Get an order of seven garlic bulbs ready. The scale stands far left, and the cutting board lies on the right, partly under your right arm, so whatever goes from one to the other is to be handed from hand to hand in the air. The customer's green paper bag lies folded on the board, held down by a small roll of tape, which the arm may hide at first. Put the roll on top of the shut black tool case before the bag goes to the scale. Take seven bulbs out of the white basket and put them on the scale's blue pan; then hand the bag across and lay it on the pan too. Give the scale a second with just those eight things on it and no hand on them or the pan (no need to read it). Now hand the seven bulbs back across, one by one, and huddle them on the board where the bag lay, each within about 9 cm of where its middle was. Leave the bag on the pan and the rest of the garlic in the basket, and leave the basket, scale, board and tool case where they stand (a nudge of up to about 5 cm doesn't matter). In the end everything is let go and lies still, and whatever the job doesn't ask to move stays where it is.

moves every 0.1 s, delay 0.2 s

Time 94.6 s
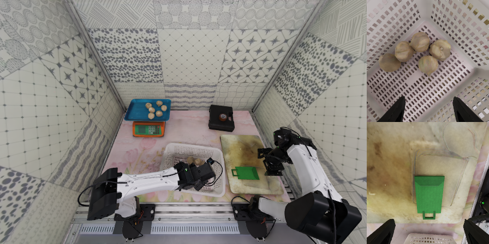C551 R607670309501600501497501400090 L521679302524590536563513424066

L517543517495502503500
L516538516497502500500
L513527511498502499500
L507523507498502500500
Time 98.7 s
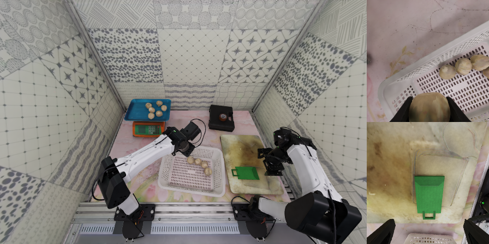C551 R607670309501600501497501400090 L504664334510593535578514439045

L445466558516486489500
L445465559516486489500
L445466560517486490500
L446466563517486490500
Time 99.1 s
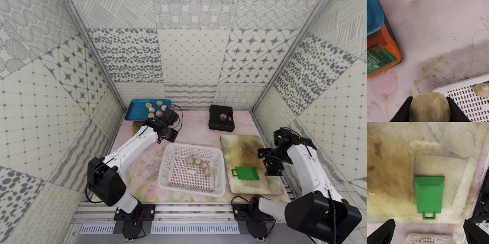C551 R607670309501600501497501400090 L482661353508590543590512458045

L447469565516486491500
L446471565516486491500
L445471564516486492500
L444470562516486493500
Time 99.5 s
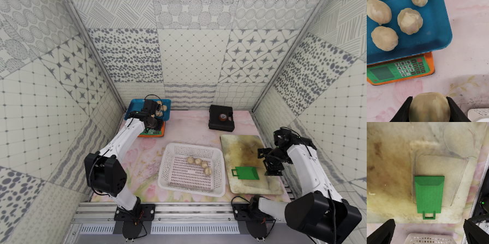C551 R607670309501600501497501400090 L459659371504586550597508479045

L451472557515489495500
L459474551513491496500
L473490540508495497500
L482504533504497498500
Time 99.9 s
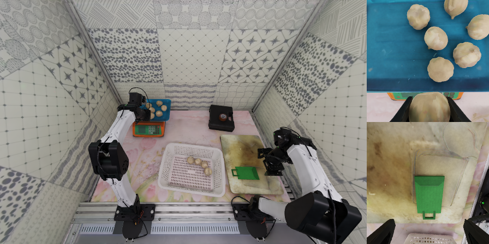C551 R607670309501600501497501400090 L436660391498583556600503499045

L494513519500499499500
L499513512499500499500
L502502507500501499500
L502493507502501499500
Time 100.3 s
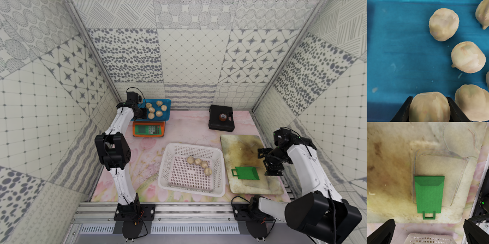C551 R607670309501600501497501400090 L429667399496584554600502504045

L502494506
L503494504
L503495503502500500518
L503495503502500500518
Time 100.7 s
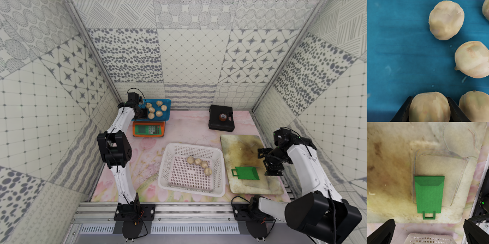C551 R607670309501600501497501400090 L429671401497586552600501504045

L502494503503500500512
L503489502504500500500
L503487502504500500500
L503487502504500500500
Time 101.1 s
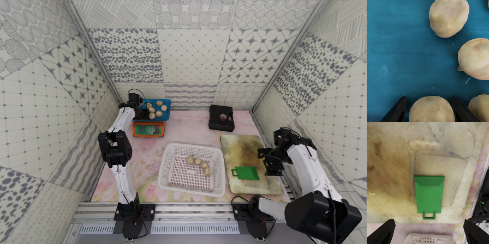C551 R607670309501600501497501400090 L429673401497586550600501503061

L503487502504500500500
L503487502504500500500
L502487502504500500500
L501488501503500500500
L500488500
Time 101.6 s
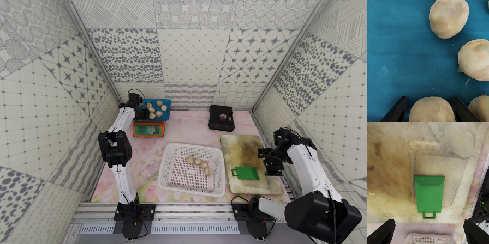C551 R607670309501600501497501400090 L429673401497586551600501504061

L500488500
L500489500
L500492500
L500496500
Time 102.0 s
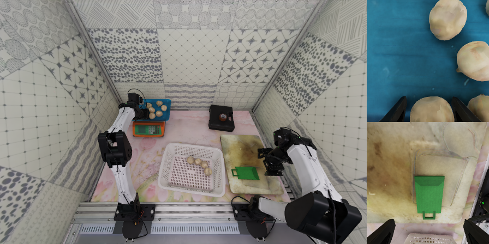C551 R607670309501600501497501400090 L429672401497585552600501504061

hold
hold
hold
R503506506503500499500 L501498495498500500500
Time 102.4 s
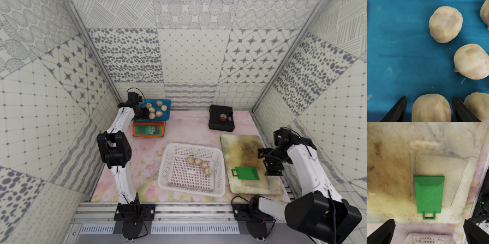C551 R607670309501600501497501400090 L429670401497585553600501504061

R505513512506500498500 L501495489495500500500
R506533513506499498500 L502480485495501500500
R506548513506500498500 L501462485497501500500
R504553508504500498500 L507449489503505502500
R504550507504500499500 L513446491507508504500
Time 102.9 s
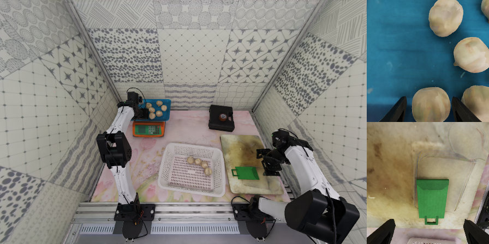C551 R607677311502600503498503400090 L429668399497587550600501503061

R502539503501500499500 L531460487510516506505
R500530498499500500500 L546472486512523509505
R501517500 L563488478511529510508
R501509501 L572496476511533511506
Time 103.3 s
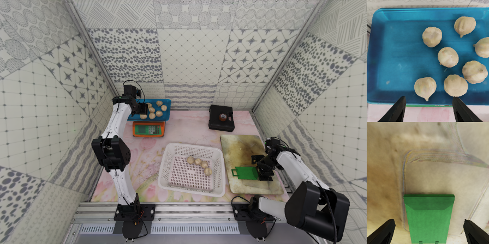C551 R607692309501600501497501400090 L433653395499582557600504496064

R501504502 L575499474512534512508
R501503501 L574499473512534512505
R501503500 L573497473513533511508
R500503499 L572497473513533511505
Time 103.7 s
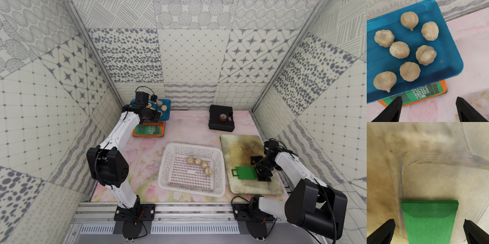C551 R607694309501600501497501400090 L453652385509579560594512469073

R500503499 L573499472513533510508
R500502498 L573500471512532510505
L571501471512531510508
L568502472511529509505
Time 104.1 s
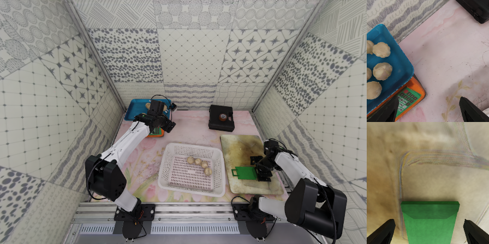C551 R607695309501600501497501400090 L481652372526574562573526437083

L556502476509524508506
L546502481508519506500
L530503489506512504500
L520505495504507503500
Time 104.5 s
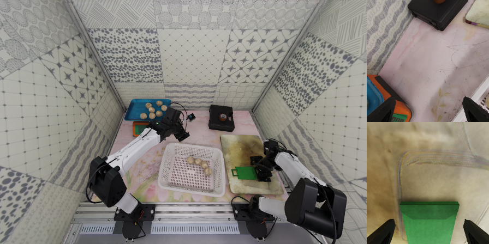C551 R607695309501600501497501400090 L502652361539572557551535421090

L510506500502504503500
L505507503501502503500
L503507504
L502507504
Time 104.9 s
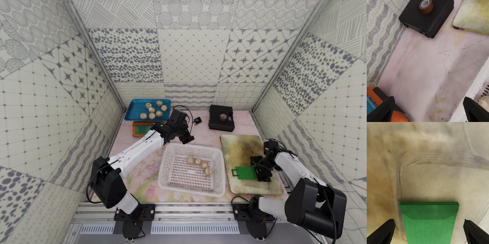C551 R607695309501600501497501400090 L510651357544570556542539418092

L502507504
L503507504
L503507504
L503506504
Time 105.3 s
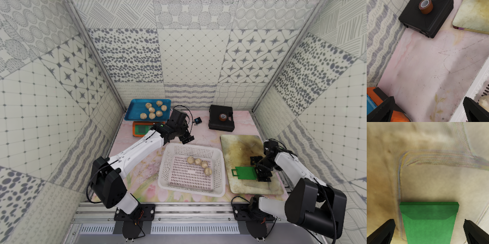C551 R607695309501600501497501400090 L509652357544570556541540418092

L502503503
L502499502
L501496502
L501496501
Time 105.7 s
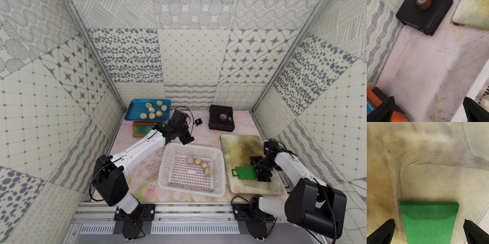C551 R607695309501600501498501400090 L510654358542572555540540417092

L501496501
L500497501
hold
hold
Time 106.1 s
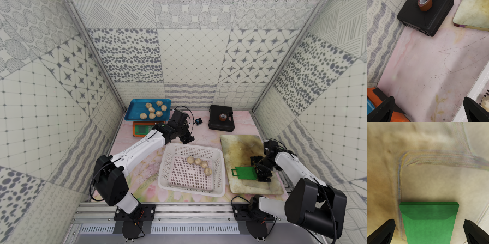C551 R607695309501600501497501400090 L510653358543571556540541418092

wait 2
R501504502
R501507504502500500500
R501510504
R501510503
R501508503501500500500
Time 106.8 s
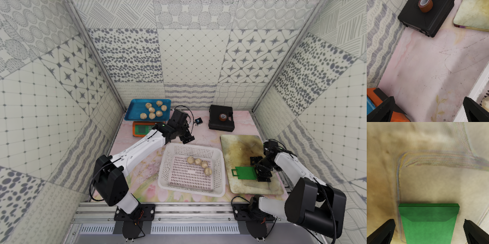C551 R607696309501600501497501400090 L510653358543571556540541418092

R500506503
R500504503
R500503502500500500500
R500503502500499500495
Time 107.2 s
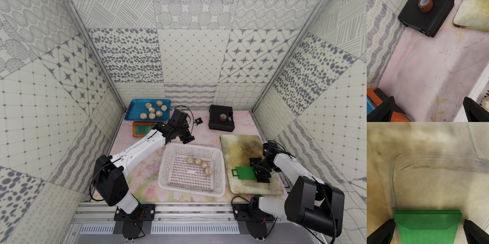C551 R607698308501600501497501400090 L510653358543571556540541418092

R499503502500500500495
R499503502500500501490
R499503501499500501490
R499503501500500501490
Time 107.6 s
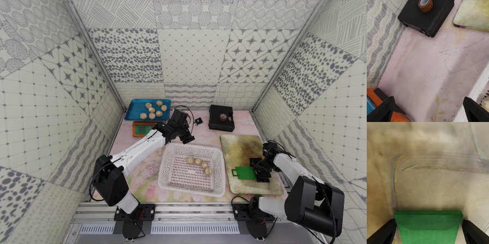C551 R607698309501600501497501400085 L510653358543571556540541418092

R499503501500500501490
R499503500499500501490
R499503500499500501490
R499503500499500501495
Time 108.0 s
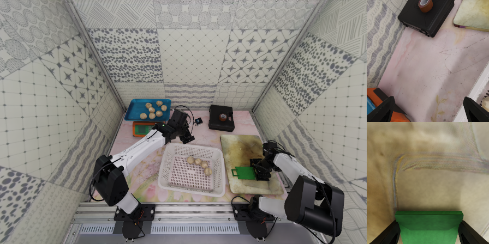C551 R607698309501600501497501400073 L510653358543571556540541418092

R499503500500500500495
R499503500500500500495
R499503500499500501505
R499503499
